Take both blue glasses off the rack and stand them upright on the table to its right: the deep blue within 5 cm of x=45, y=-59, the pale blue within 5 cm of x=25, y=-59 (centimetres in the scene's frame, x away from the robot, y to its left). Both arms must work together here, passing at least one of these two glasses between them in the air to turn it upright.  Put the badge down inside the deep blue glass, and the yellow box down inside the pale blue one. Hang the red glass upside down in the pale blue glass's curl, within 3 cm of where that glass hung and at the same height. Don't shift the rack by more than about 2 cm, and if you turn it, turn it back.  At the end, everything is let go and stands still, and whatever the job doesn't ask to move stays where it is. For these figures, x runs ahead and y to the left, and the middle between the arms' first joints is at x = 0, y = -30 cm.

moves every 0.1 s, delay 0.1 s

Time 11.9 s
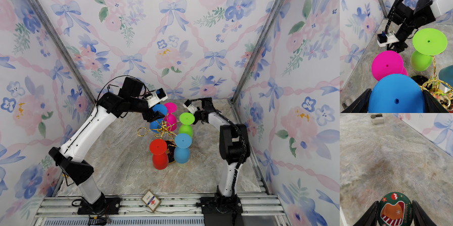C551 R524691398437563546560501580048 L488635363568565535532517407074

R506418480504497506490 L474515523497497504490
R507415478505497506490 L469511525498498502490
R506414476505497506490 L467508524
R506415473505497506490 L466506522
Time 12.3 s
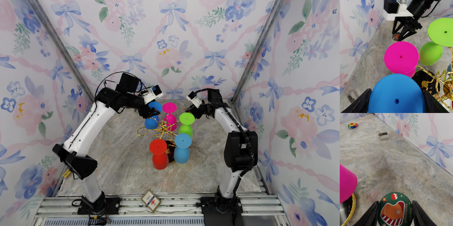C551 R526670394434558548559501581048 L480637370564568537535517408074

R504418468505496506490 L464506518499499498490
R503420464504496506490 L463504516499497495490
R500425457504495505490 L460500513498495488490
R497428451504495505490 L457490509499493481490
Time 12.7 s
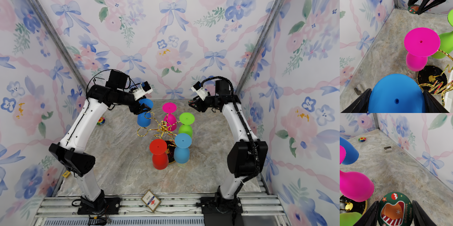C551 R528648389431553549558500582048 L468639376563568538539514409074

R493436442503494505490 L450475505503491471490
R490440436503493506490 L446465501506490463490
R485447431503492506490 L439459495508489455490
R480452429503491505490 L435455492510488449490
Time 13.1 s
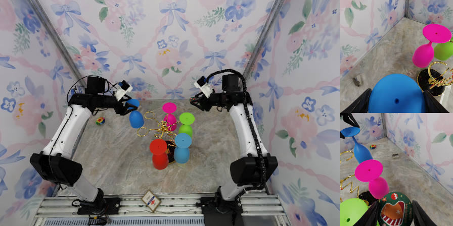C551 R527631375427549547554501584048 L448638376572552547555500416074

R476458427502491504490 L439448493509487448490
R473463426502491504490 L445439494509487448490
R475465427501492503490 L462429490506489450490
R478468428501493503490 L473427481502491450490
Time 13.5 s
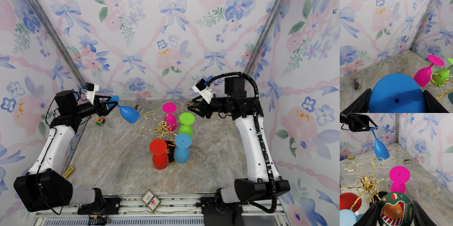C551 R519619354421545542547499588048 L427629376575514565566473430074

R482471429500495502490 L487431462496494450490
R486470431501497501490 L497435449493497451490
R492469432502498501490 L513453436488501452490
R496469434503499501490 L522470433483505452490
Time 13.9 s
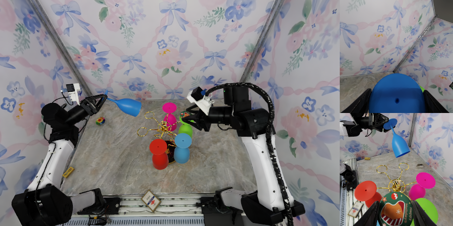C551 R512611333416543534538499593048 L425613364570485570550441437074

R500474441502500502490 L534497438477510451490
R502479448500500502490 L539514447473513450490
R502486462498500501490 L541528460471514451490
R500490473497500500490 L539533470470514452490
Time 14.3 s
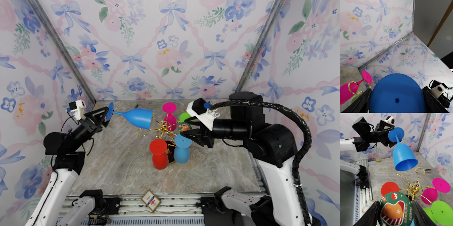C551 R509603313413540530531497595048 L442611339571467562508416446074

R494496486498501499490 L529530478473510458490
R488503497498501499490 L520527485475506463490
R486506505499503499490 L505515491481500471490
R487505510500504500490 L497506495487496477490
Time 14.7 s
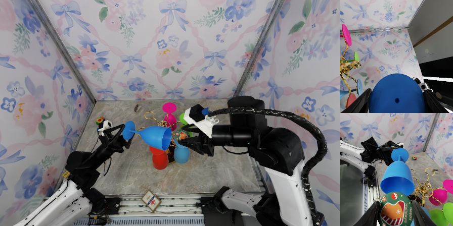C551 R506603307413543524527500596048 L459623326572460556468408476074

R492498508502504502490 L489499501493494484490
R498492506504504503490 L487498505497493489490
R501490503504504504490 L488499506499494492490
R502490502504503503490 L491500504500496494490
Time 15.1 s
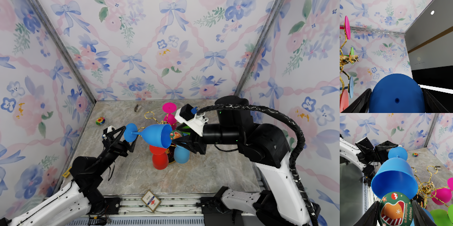C551 R502606310415546524528502596048 L460624326566456561457411483074

R503490500504502503490 L493501502500497496490
R503490499504502503490 L494503501500498497490
R503490499504501503490 L496503501
R503492498503501503490 L497501500
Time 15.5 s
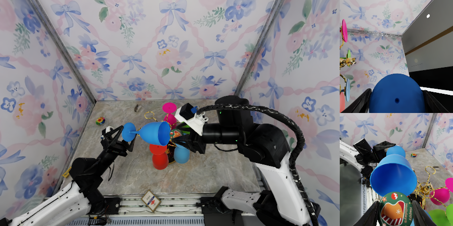C551 R502605310414545526530501596048 L458624326563454563455413482074

R502495499 L498499500
hold
R499501502
R499502502
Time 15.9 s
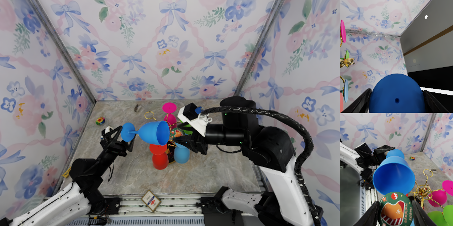C551 R503603309413542528530499595048 L457624326562453563453414481074

R499502501
hold
R489504502
R477506504
R470510507
R470510512
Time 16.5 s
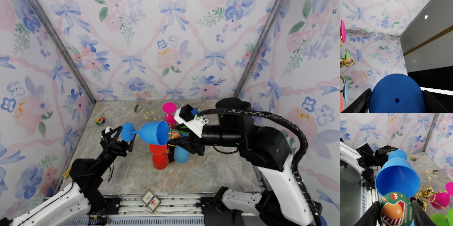C551 R499604308413542526528499596048 L457624326562453563453414481074

R474510515501503501490
R479506513501503502490
R486502509502502502490
R492496505502502503490
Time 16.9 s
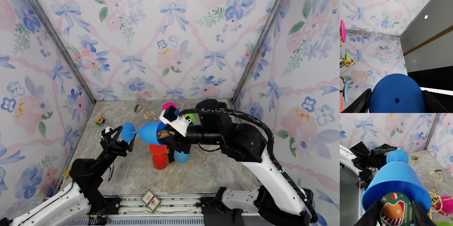C551 R491610312414544526529500596048 L457624326562453563453414481074

R495496503
R496499502
R497500501500500500514
R498501500500500500505
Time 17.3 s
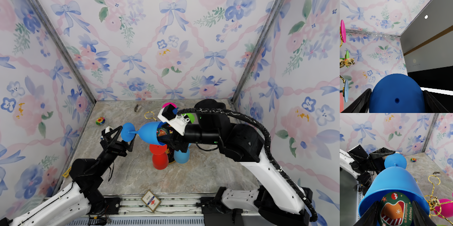C551 R489608313414542528531499595049 L457624326562453563453414481074

R498501500
hold
hold
hold
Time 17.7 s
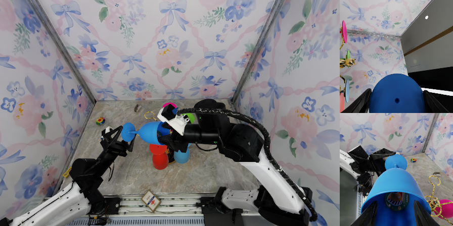C551 R489608313413542528530499595053 L457624326562453563454413481074

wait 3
R509496497
R518492494
R523492492502500504508
R527490489505500508508
R527495486509499517524
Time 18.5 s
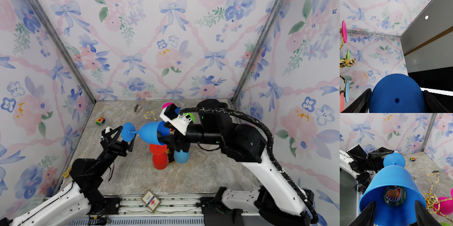C551 R492608313414541529532500595058 L457624326562453563454413481074

R522498489513499524520
R517499493516499529523
R513491495519499533513
R511484495521500536507
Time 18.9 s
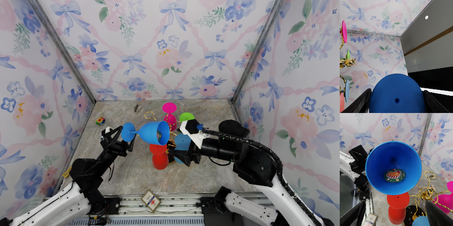C551 R501616310409522535535498594089 L457624326562453563454413481074

R511483495522500537500
R510481494522500537500
R511479494523501537500
R504472495520499533500
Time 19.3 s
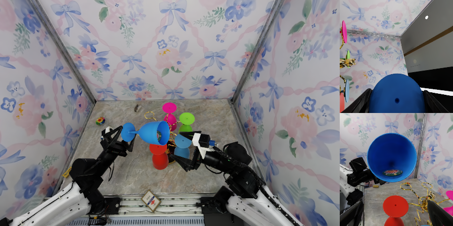C551 R503622310408489537538495592092 L457624326562453563454413481074

R498468496517498528500
R493462498511498520500
R489466502506498512500
R494474502503499507500
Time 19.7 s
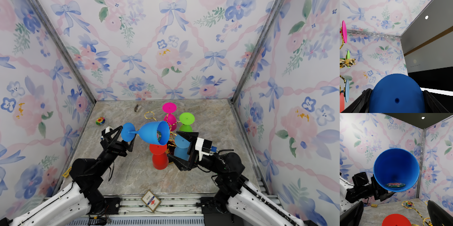C551 R499619310411465530535492593092 L457624326562453563454413481074

R501478501503501505500
R506480499503501505500
R506483498502501504500
R505485499502501503500
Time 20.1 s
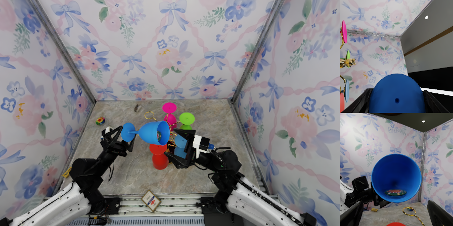C551 R497617311412463529534492594092 L457624326562453563454413481074

R505487499502502502500
R504489499
R503495500
hold
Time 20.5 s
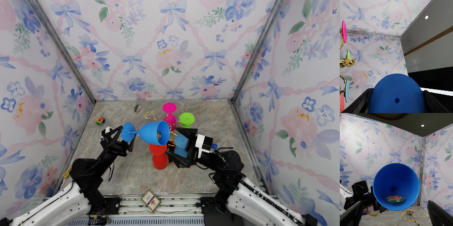C551 R499613310413459529535491593092 L457624326562453563454413481074

R499504502
R498504502
R499503501
R499502501
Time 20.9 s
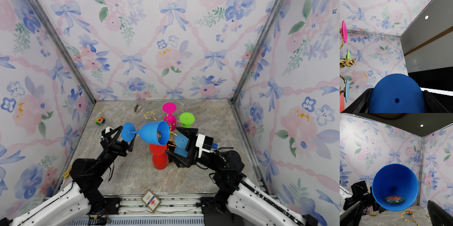C551 R499613310413460530536492593092 L457624326562453563454413481074

hold
hold
hold
R489498504499498499500
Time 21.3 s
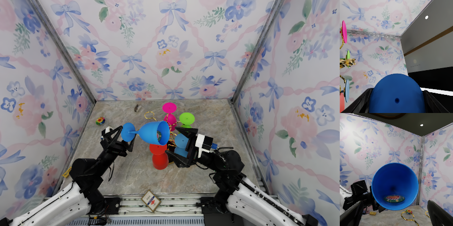C551 R499613310413460530536492593092 L457624326562453563454413481074

R479495508498497498500
R471492510497496498500
R470490509498496499500
R476488506499496500500
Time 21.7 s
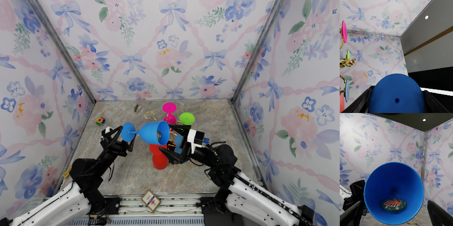C551 R492613313411465528533494594092 L457624326562453563454413481074

R481484504501497501500
R490486501502498502500
R496490498502498502500
R501492496502499503500
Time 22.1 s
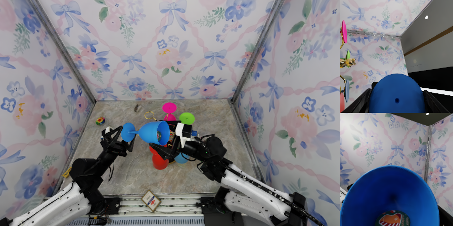C551 R484612316409468527530495595092 L457624326562453563454413481074

R501493496502499502500
R501493496502499502500
R501493497502499502500
R501494497
R501495497
R500497498
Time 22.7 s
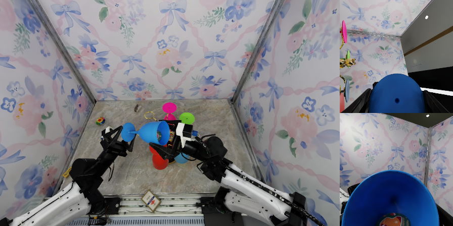C551 R485610316410466526530494595092 L457624326562453563454413481074

hold
hold
hold
R499502499
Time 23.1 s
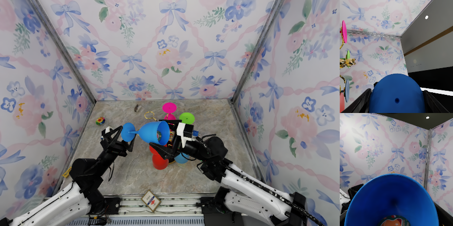C551 R485609315410465526530494595092 L457624326562453563454413481074

R499502499
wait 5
R500501500499500500476
R500502501499500500476
R500502501499500500487
R500501501499500500489
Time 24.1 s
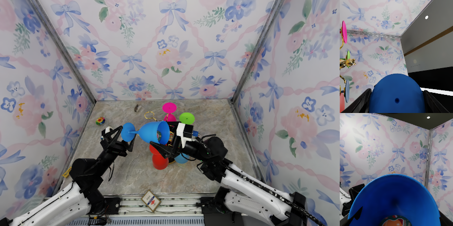C551 R485609315410465525529494595080 L457624326562453563454413481074

R500502501500500500489
R500501501500500500489
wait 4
L500499500500500500514
L500499500500500500514
L500499500500500500511
hold
